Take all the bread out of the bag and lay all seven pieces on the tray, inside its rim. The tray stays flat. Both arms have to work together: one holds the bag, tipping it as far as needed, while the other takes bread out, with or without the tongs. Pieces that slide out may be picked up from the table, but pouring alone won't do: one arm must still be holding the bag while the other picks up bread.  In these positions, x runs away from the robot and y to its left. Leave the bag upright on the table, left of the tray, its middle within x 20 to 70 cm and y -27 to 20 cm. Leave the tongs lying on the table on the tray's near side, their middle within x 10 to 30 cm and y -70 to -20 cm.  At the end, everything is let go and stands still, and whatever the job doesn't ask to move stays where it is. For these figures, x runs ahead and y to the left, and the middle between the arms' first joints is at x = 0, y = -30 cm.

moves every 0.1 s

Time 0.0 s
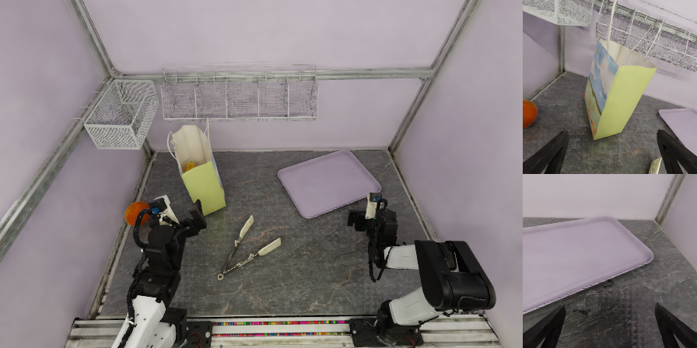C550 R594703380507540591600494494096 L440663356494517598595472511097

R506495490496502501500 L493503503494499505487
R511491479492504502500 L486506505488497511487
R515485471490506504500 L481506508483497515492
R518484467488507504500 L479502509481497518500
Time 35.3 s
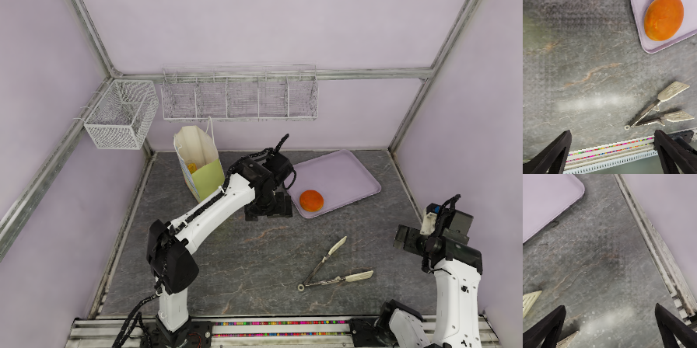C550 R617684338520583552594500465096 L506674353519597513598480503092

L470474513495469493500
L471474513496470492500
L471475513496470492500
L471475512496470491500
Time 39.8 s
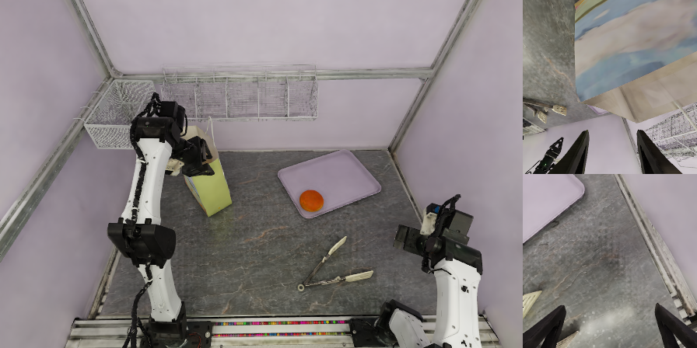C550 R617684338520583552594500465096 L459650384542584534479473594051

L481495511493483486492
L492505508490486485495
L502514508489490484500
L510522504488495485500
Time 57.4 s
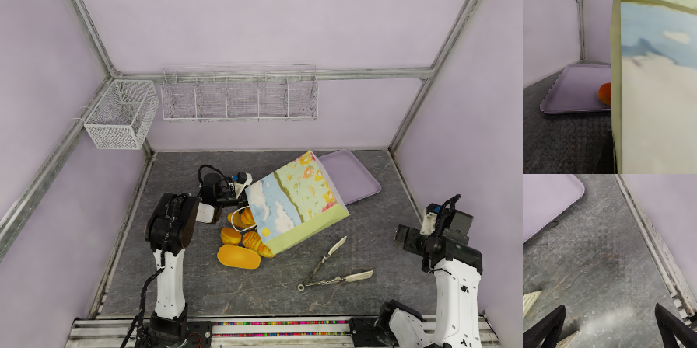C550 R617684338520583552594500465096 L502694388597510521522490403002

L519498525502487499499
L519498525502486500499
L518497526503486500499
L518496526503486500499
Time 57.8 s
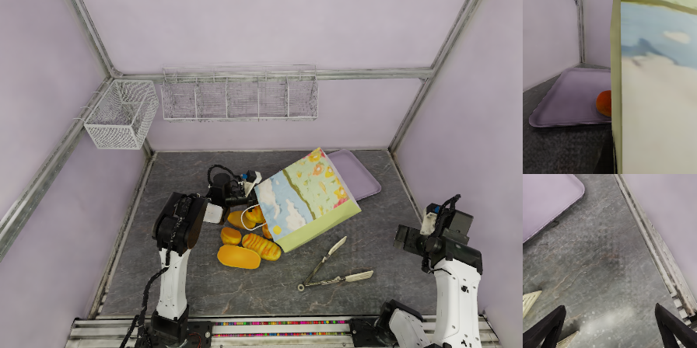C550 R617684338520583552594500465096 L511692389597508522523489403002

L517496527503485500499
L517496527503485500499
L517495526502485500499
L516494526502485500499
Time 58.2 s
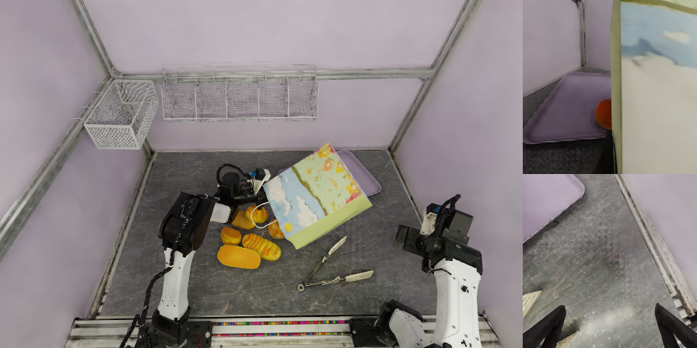C550 R617684338520583552594500465096 L518690391597507525525489404002

L509496525502486500499
L506497524502486500499
L504499524501486500499
L504499524502486500499
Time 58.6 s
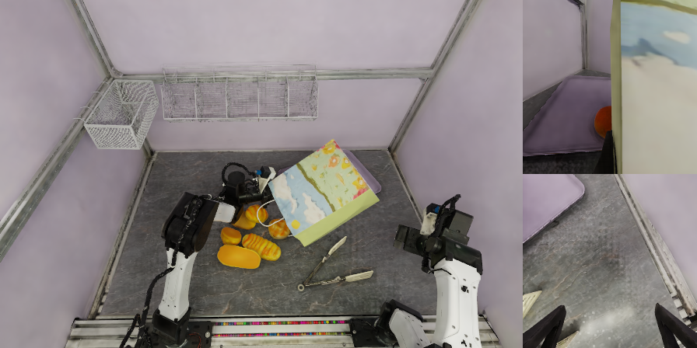C550 R617684338520583552594500465096 L522688392596506527528489404002

L503499522502487501499
L502499522502488501499
L501499522502488501499
L502499522502488500499
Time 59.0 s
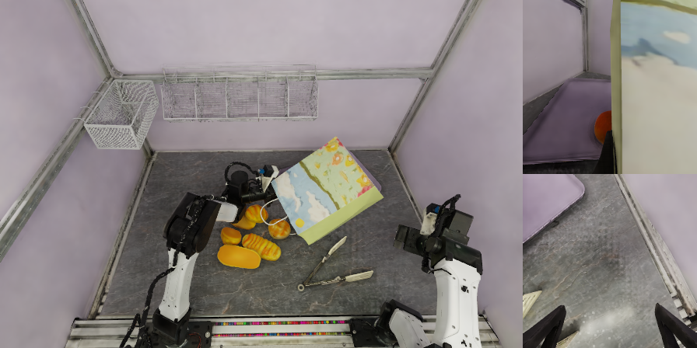C550 R617684338520583552594500465096 L525686393596505528529490405002

L503500521501488500499
L502502520501488501499
L499502520501488501499
L496502520501488501499
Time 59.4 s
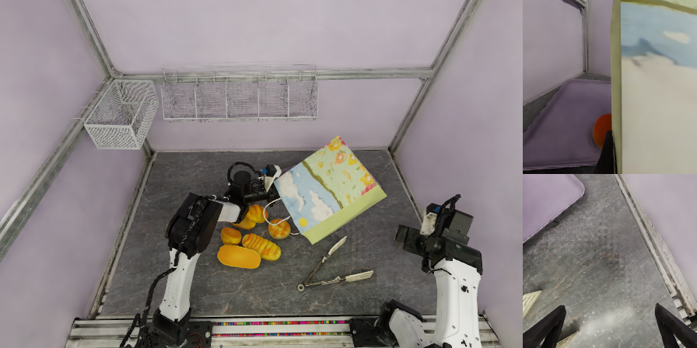C550 R617684338520583552594500465096 L527686393596505529529489405002

L495502521502489501499
L495502520502489501499
L495502520502489501499
L495503518501490501499
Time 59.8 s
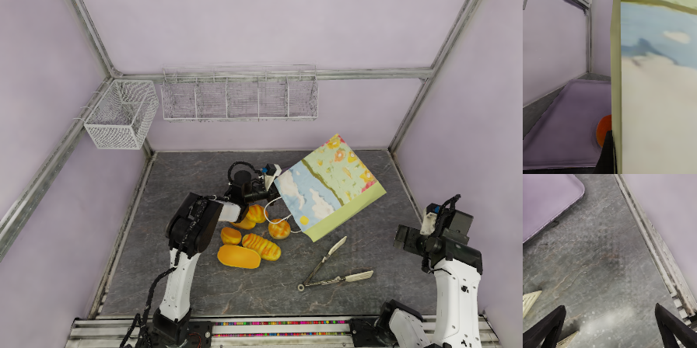C550 R617684338520583552594500465096 L527686394595505532533489406002

L495502514501492501499
L496502511501494501499
L497501507501496501499
L498500504
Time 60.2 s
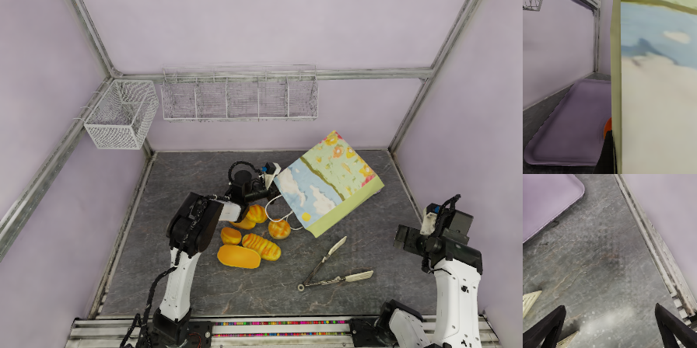C550 R617684338520583552594500465096 L526687397593505538538490408002

L498500502
hold
hold
hold
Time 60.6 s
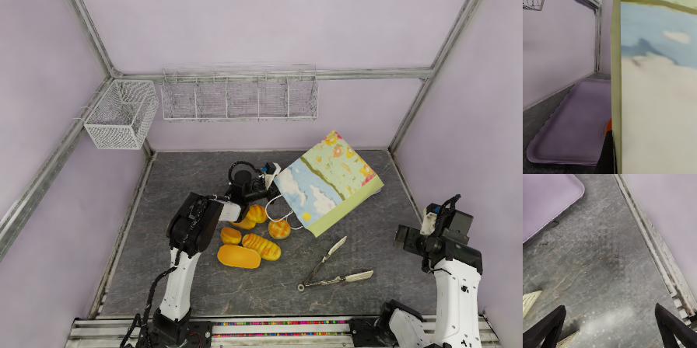C550 R617684338520583552594500465096 L526687398592506538539490408002

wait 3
L493497493492501500499
L485494488484501499499
L479491481476502499499
L474484478473503498499
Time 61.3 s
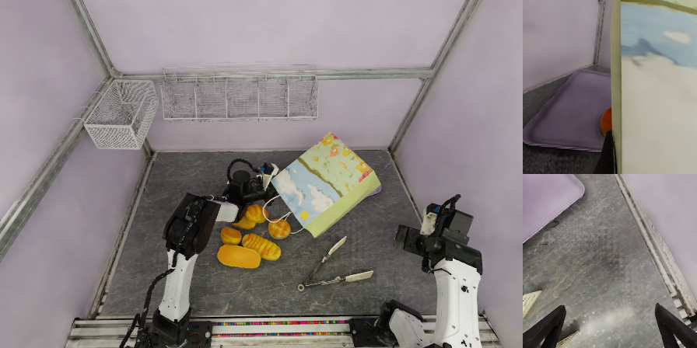C550 R617684338520583552594500465096 L522688395592512537539478411002

L471479476472502497499
L471483472470502497499
L470490468468502497499
L470493467467502497499
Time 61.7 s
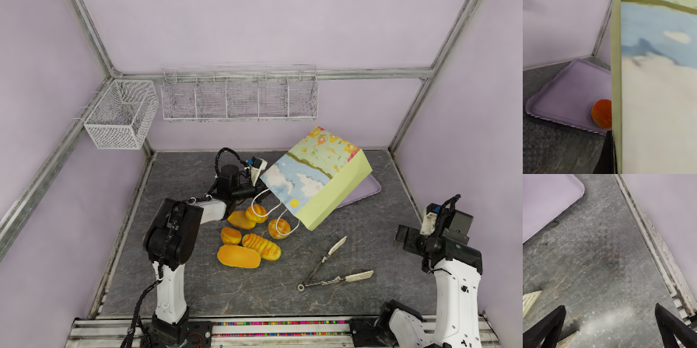C550 R617684338520583552594500465096 L513682391592519534539456419002

L469493465466501497499
L468493464466500496499
L467491462467499496499
L466492461467498495499
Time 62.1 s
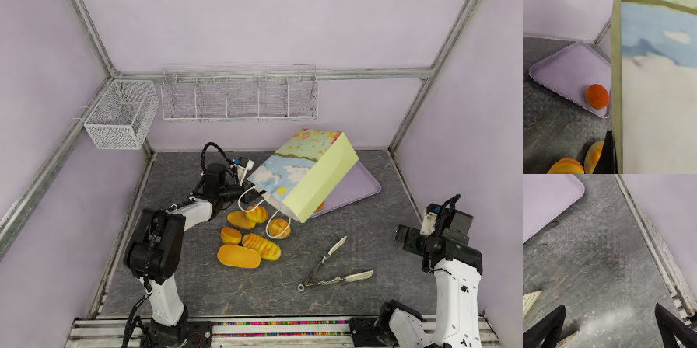C550 R617684338520583552594500465096 L503679384591525532540434437002

L465492460467497495499
L465493459467496494499
L465493458467495493499
L466494458467494493499
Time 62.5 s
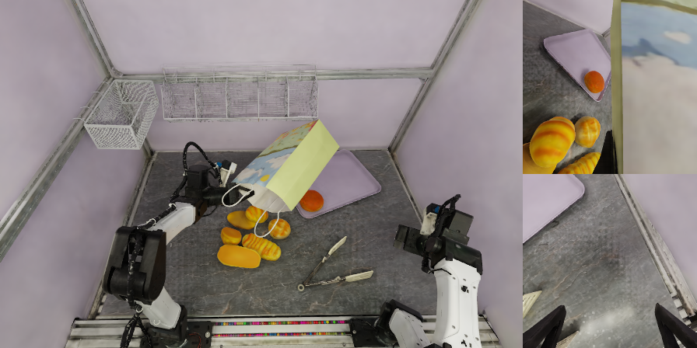C550 R617684338520583552594500465096 L491675376590530533542419460002

L478498466474497494499
L478498466475496493499
L475499463474495493499
L479500467478496493499
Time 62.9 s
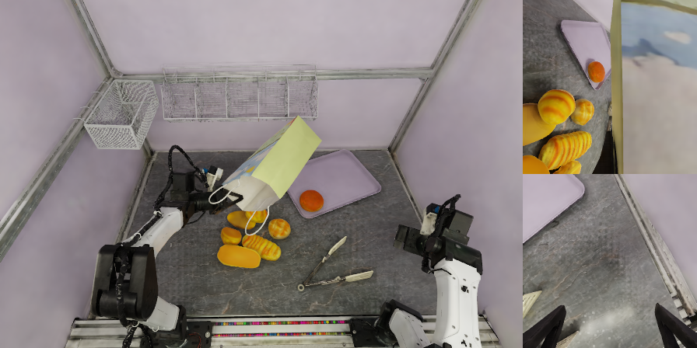C550 R617684338520583552594500465096 L482673370588533535541411480002

L477495466478495492499
L477496464476494491499
L482499468479496492499
L479497467478493492499
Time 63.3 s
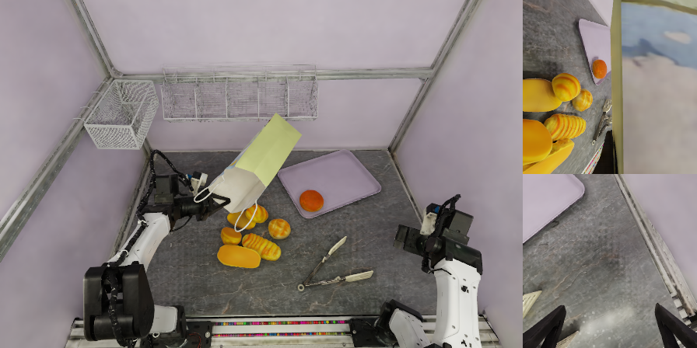C550 R617684338520583552594500465096 L473671364586535538539408498002

L478497464477492490499
L472495461475488489499
L469494460474486488499
L473495461474486487499
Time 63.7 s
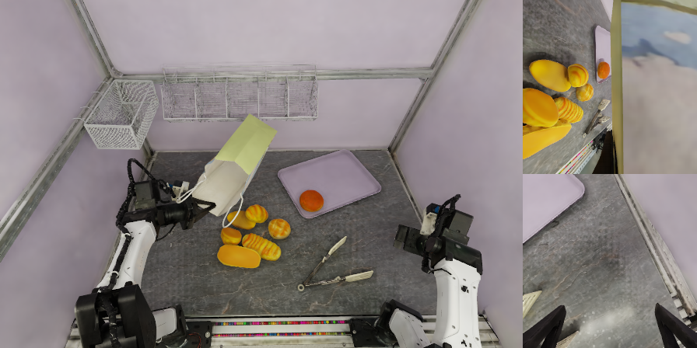C550 R617684338520583552594500465096 L461668358580538546532407519002

L475496462473485486499
L476494466474484485499
L476489469476484485499
L476486474477484486499
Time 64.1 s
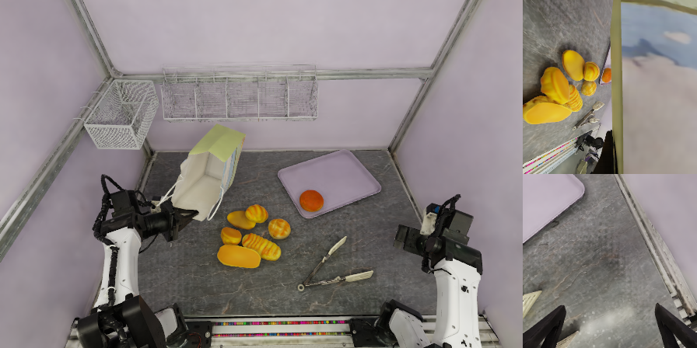C550 R617684338520583552594500465096 L449667351573542554519412543002

L477486477478484486499
L478488482477485485499
L477492487475485485499
L476494495473486484499
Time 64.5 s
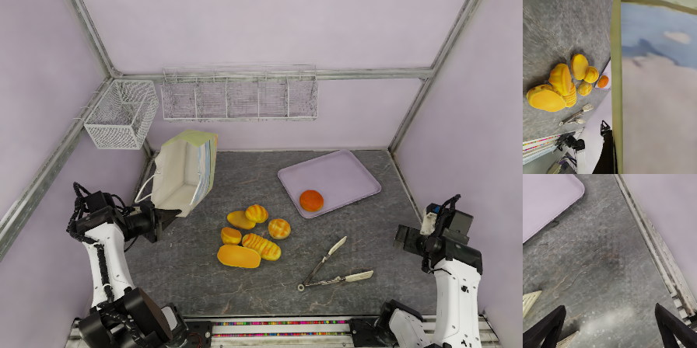C550 R617684338520583552594500465096 L439662349566546559503419559002

L477495499472487485499
L488498497478491487499
L492499498478492488499
L495499498479492488499
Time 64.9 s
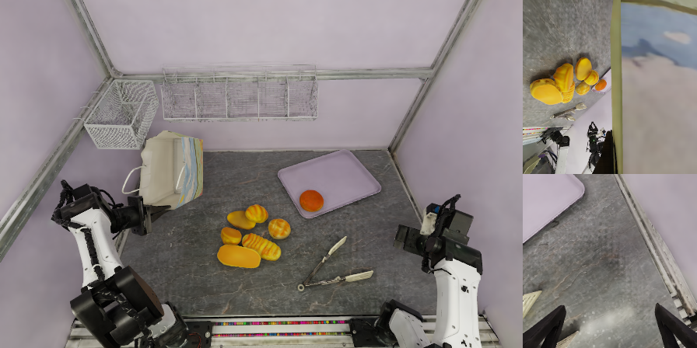C550 R617684338520583552594500465096 L432660351564551557491431572002

L492497502479492489499
L495500499482493490499
L499501498483494490499
L502501497484495491499
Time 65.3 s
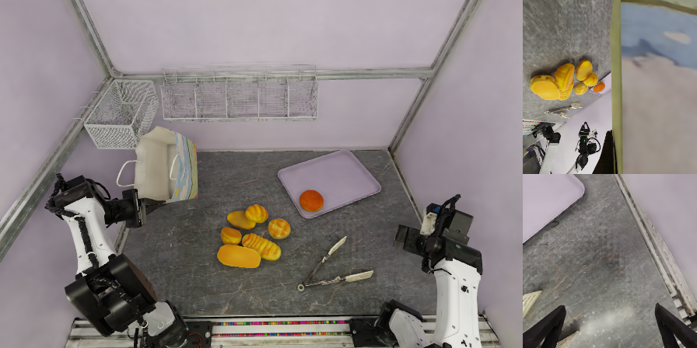C550 R617684338520583552594500465096 L428659354563556555485440579002

L502500499485495491499
L503501499485495492499
L504501499485495492499
L505501499485496492499
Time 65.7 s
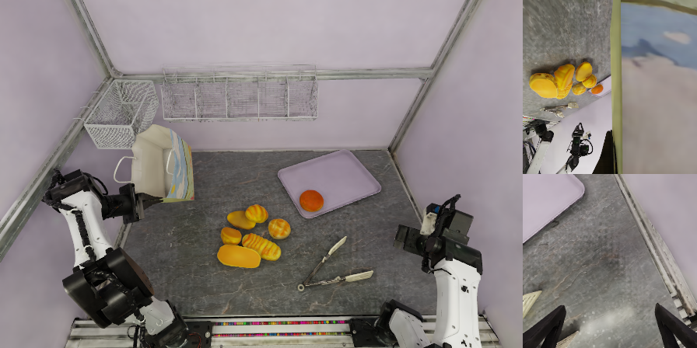C550 R617684338520583552594500465096 L425658357561559553480447582002

L506501498487497492499
L507502495489498492499
L509502492491498493499
L510502492492499493499
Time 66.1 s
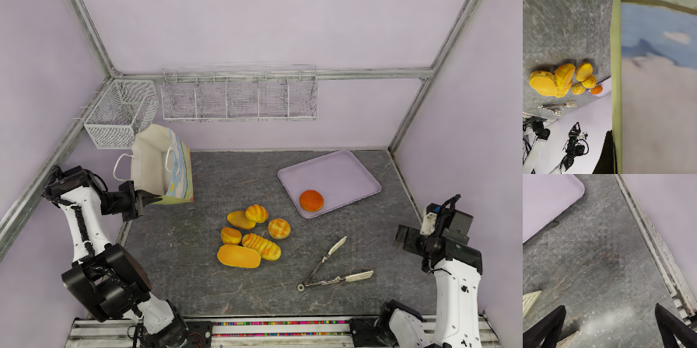C550 R617684338520583552594500465096 L424658358561561551477451584002

L510501492493499494499
L510501492493500494499
L509501493494500495499
L506501495496500496499
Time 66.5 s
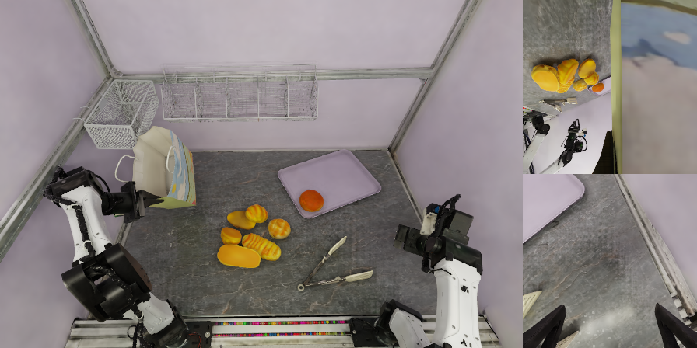C550 R617684338520583552594500465096 L426659356563561549476456586002

L504500497498500497499
L502500499
hold
hold
R485501503499497500500
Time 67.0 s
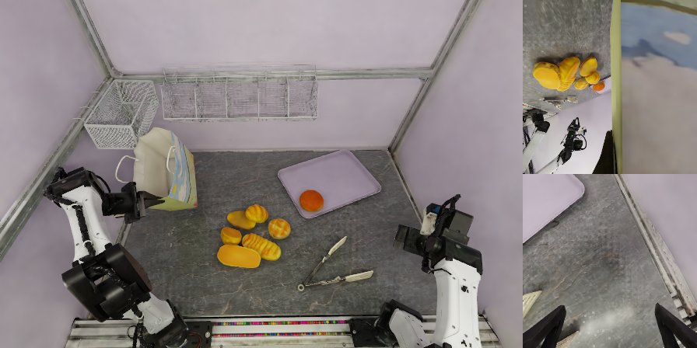C550 R616684339520583552594500465096 L427659356563561548475457587002

R470502506498495500500
R458503507497494500500
R458504504496496500500
R462505502495499500500
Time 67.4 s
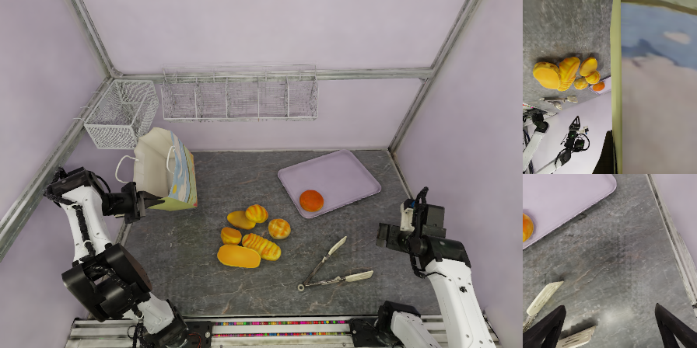C550 R601685342512584553598499479096 L427659356563561548475457587002

R465505502495501500500
R465505503494502500500
R466502505495502499500
R465498508497501499500
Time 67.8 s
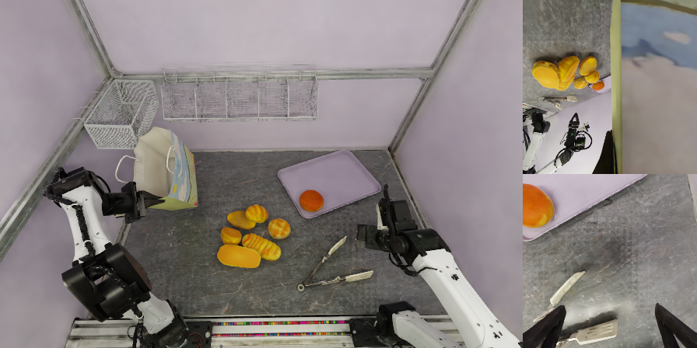C550 R587688343507588547599499487096 L427658356564560548475457587002

R465497509498501499500
R465497509498501499500
R464498509498500499500
R464498509498500499500
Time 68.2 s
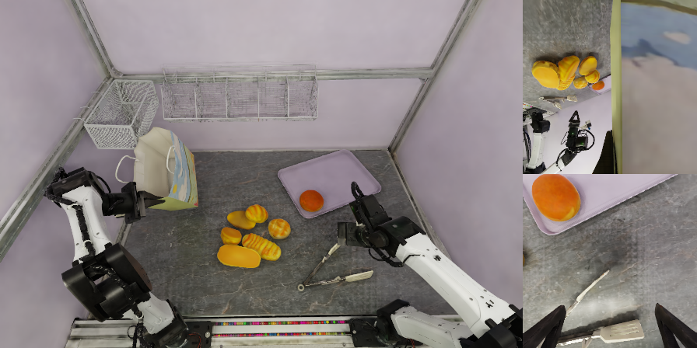C550 R573689345505590544600498494096 L427659356564560548475457587002

R463498510498499499500
R462498510498499499500
R461498510498498499500
R461498510498497499500
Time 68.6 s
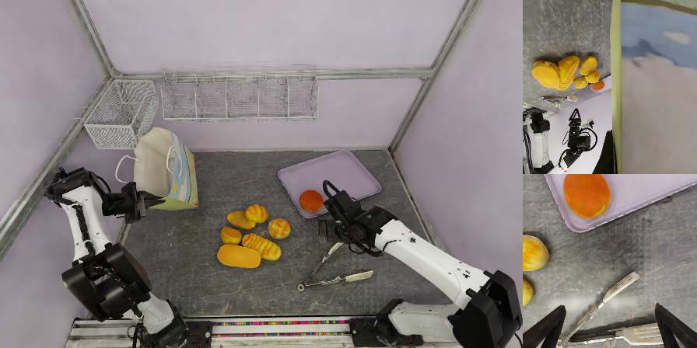C550 R559690348502591540600498500096 L427659356564560548475457587002

R461499510498497499500
R461499510498497499500
R459500509497496499500
R459500509497496499500
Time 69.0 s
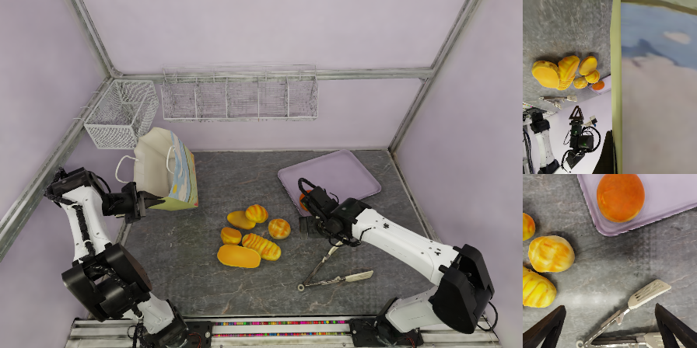C550 R544690351499592538600498507096 L427659356564560548475457587002

R459501508496495499500
R459502506495495500500
R461503504495495500500
R472502500495496499500
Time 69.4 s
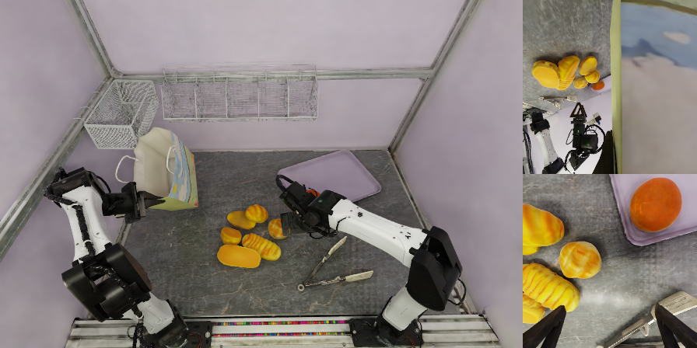C550 R531691355496593535599499514096 L427659356564560548475457587002

R477502499496497499500
R481502499496497498500
R481502499496497498500
R483503498496497498500
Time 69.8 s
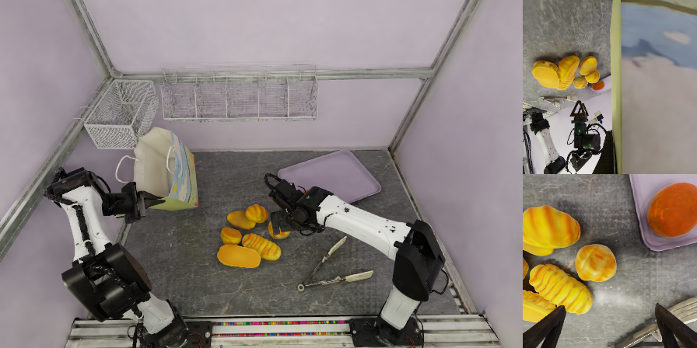C550 R524691356494594533599500517096 L427659356564560548475457587002

R487503497496498498500
R490502497497498498500
R492502497497498498500
R492502497497498498500
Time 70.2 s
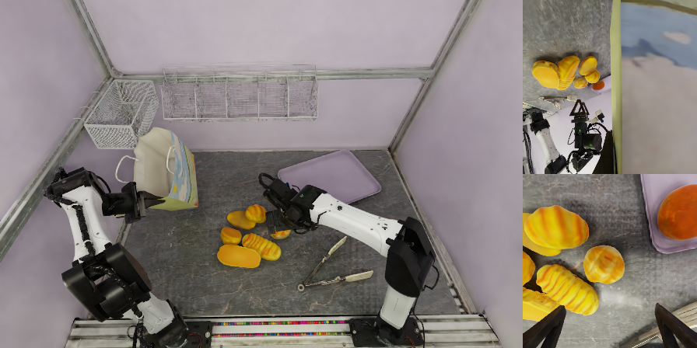C550 R520692356494595532598500519096 L427659356564560548475457587002

R491502498497498498500
R491502498497498498500
R494502497497498498500
R498502495497499498500
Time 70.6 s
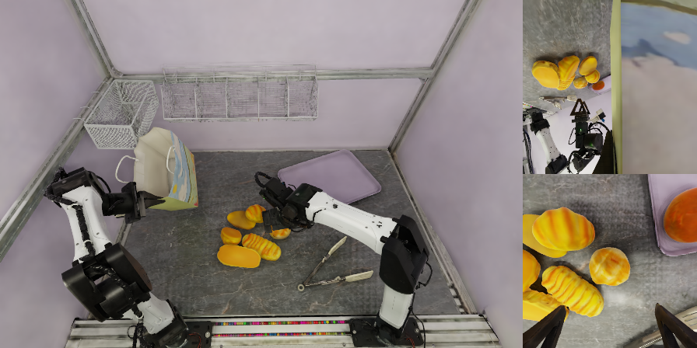C550 R518692357493595531598501520096 L427659356564560548475457587002

R500502495498499498500
R500502495
R500502496
R500502496
R500502496
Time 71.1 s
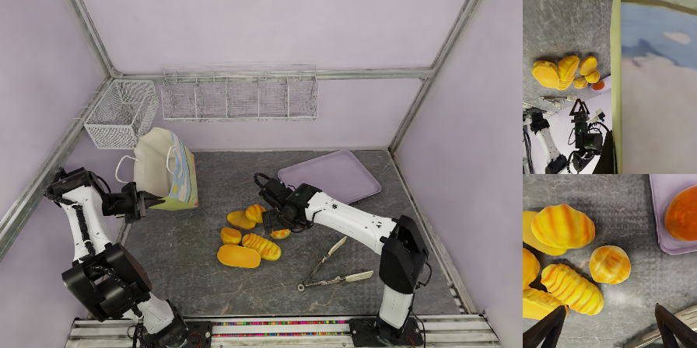C550 R518692356494595530598500520096 L427659356564560548475457587002

R500501498
hold
hold
hold
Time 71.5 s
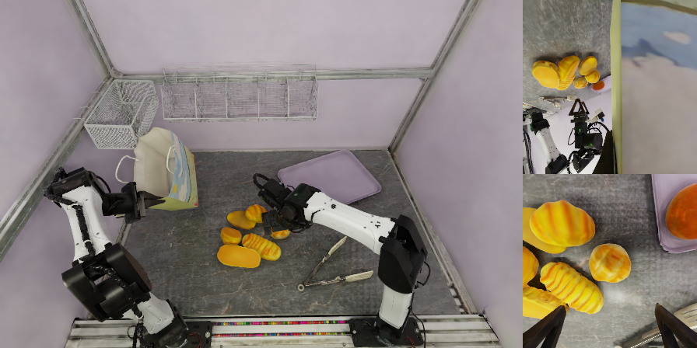C550 R517692355494595529598499521096 L427659356564560548475457587002

hold
hold
R498512509500501500500
R496525517500502500500
R496528520
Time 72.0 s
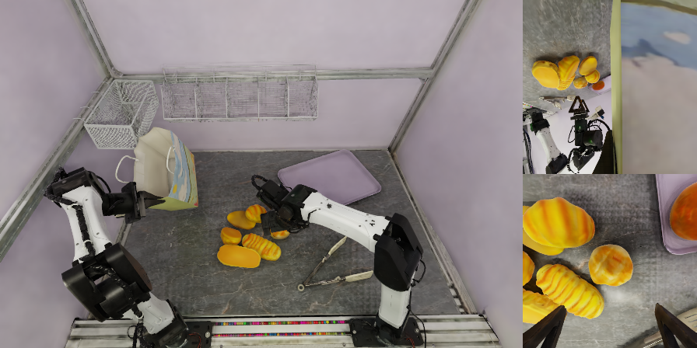C550 R517696357496596528598498520096 L427659356564560548475457587002

R496533521501503501500
R497531519502503502500
R498532515502502502500
R501527509
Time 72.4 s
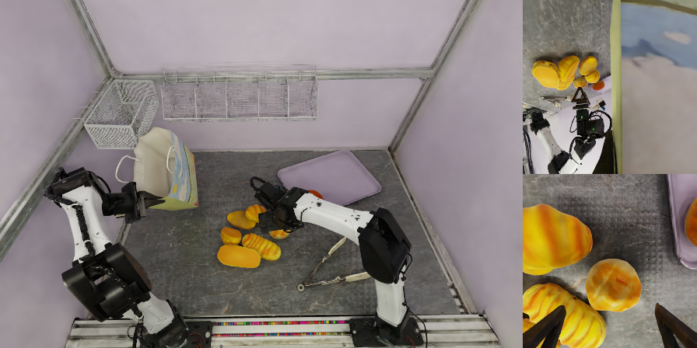C550 R515705362496596529598499518096 L427659356564560548475457587002

R502524506
R502521505
R503522504
R504523503
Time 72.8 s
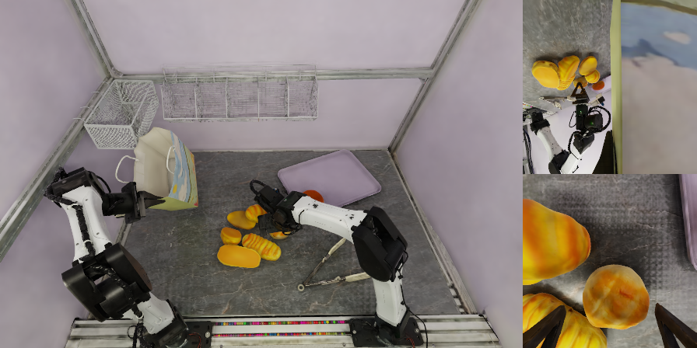C550 R514710363495595530598499518096 L427659356564560548475457587002

R505519502
R505516502
R505515502
R505516502
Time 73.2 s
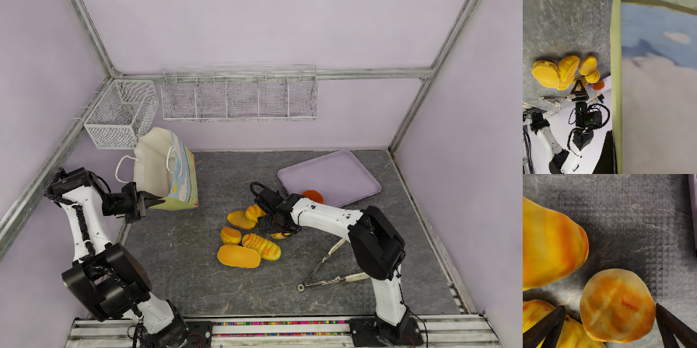C550 R514713363495595530598500518096 L427659356564560548475457587002

R506518501
R506517500
R506514499
R506510500
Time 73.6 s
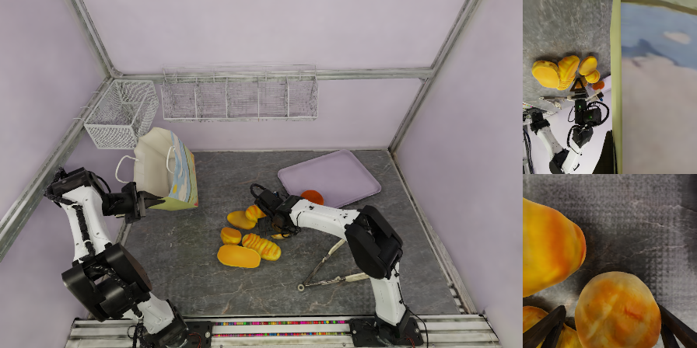C550 R514715364495595530598500518096 L427659356564560548475457587002

R506508500
R506508499
R507508499
R506507499
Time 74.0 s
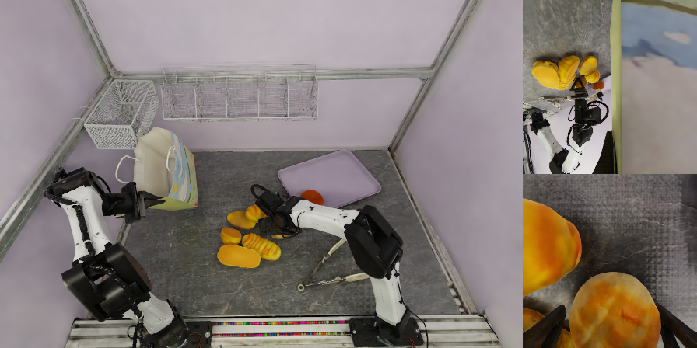C550 R515717364495595530598499518096 L427659356564560548475457587002

R503504499
hold
hold
hold
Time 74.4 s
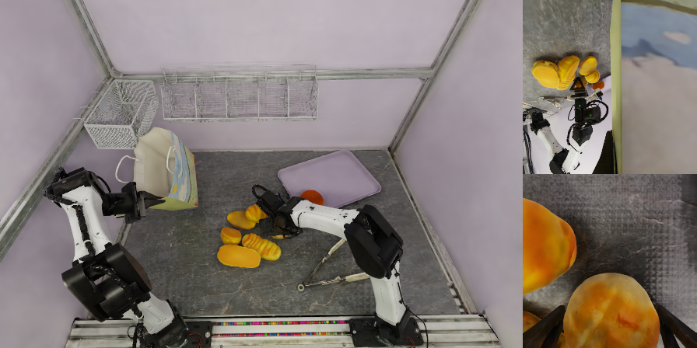C550 R515717364495595530598499517096 L427659356564560548475457587002

hold
R501500499499500500460
R500500500499500500460
R501500500499500500471
